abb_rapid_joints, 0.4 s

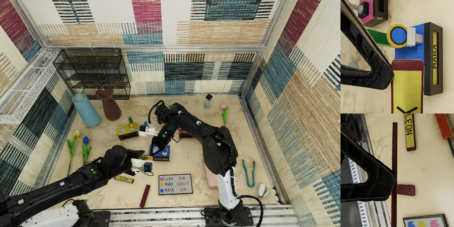R joints 37 116 100 -77 -46 -26, 238 17 160, -46 55 -69, 69 -27 -67, 3. L joints -49 60 32 -7 -5 60, 229 66 150, 59 -55 -59, -70 3 -72, 39. Camera -116 -60 887, 62 -1 -78, -3 -100 -1
T_ROB_R: MoveAbsJ [36.9,116.0,100.3,-76.8,-45.5,-26.1], vmax, fine, tool0;
T_ROB_R: g_MoveTo 2.6;
T_ROB_L: MoveAbsJ [-48.8,60.2,31.9,-7.3,-5.1,60.4], vmax, fine, tool0;
T_ROB_L: g_MoveTo 39.2;

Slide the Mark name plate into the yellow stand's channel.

T_ROB_R: MoveAbsJ [37.0,115.9,100.3,-77.0,-45.4,-27.7], vmax, fine, tool0;
T_ROB_R: g_MoveTo 0.0;
T_ROB_L: MoveAbsJ [-49.0,56.1,32.0,-11.2,-5.4,59.7], vmax, fine, tool0;
T_ROB_L: g_MoveTo 38.6;
